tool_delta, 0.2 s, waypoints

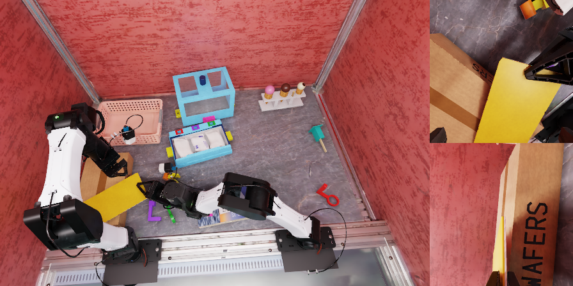R -294 801 311, -92 12 37, 17 98 11, 5. L -346 682 341, 12 99 3, 73 -7 -68, 88. Camera 887, -2 85 53, 100 2 0

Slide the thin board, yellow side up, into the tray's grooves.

R503465494498499497495 L500500500500500500501
